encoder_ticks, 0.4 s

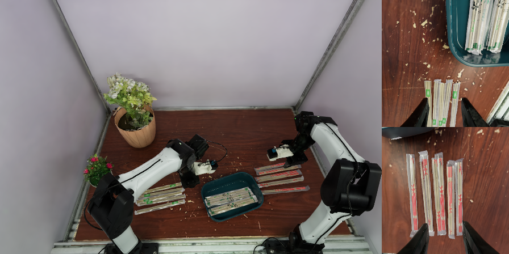R joints -9 101 85 -73 -9 -108, 319 -325 123, -3 17 -98, 99 16 -1, 40. L joints -41 96 77 -64 3 33, 238 78 123, 3 -12 -99, -97 -26 0, 40. Camera -102 75 896, 62 0 -78, -2 -100 -1
1948,3200,3012,1218,1949,822,40,1577,3137,2927,1317,2082,2418,40

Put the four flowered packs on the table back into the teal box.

1948,3200,3012,1218,1949,822,40,1602,3106,2922,1303,2103,2446,40
